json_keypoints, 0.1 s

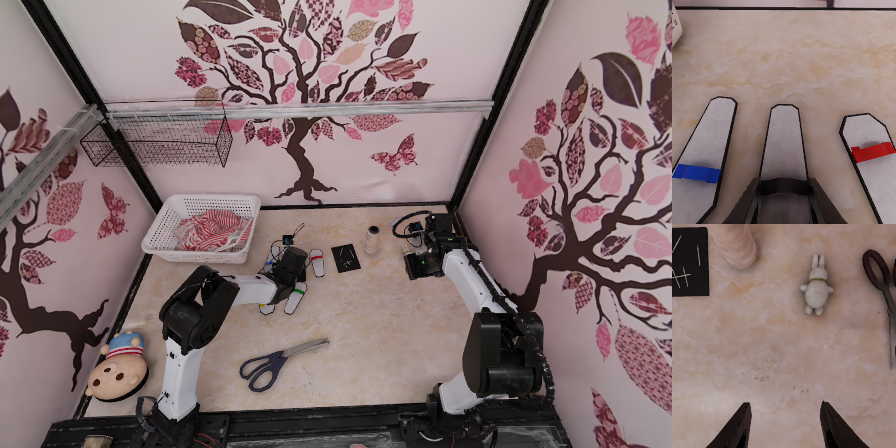R 356 -299 138, 41 8 -91, 19 -98 0, 52. L 462 75 29, 79 0 -61, 0 -100 -1, 36. Camera -128 -49 894, 66 -3 -75, -4 -100 0
{"right": {"points": [307.1, -308.9, 247.3, 349.3, -263.9, 138.3, 362.9, -334.4, 138.1]}, "left": {"points": [367.2, 74.9, 102.1, 462.1, 47.0, 28.6, 462.3, 103.2, 29.0]}}

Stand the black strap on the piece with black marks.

{"right": {"points": [306.9, -308.8, 247.4, 349.2, -263.7, 138.4, 362.8, -334.3, 138.2]}, "left": {"points": [368.0, 75.9, 98.1, 461.9, 49.6, 23.5, 462.6, 101.1, 23.9]}}
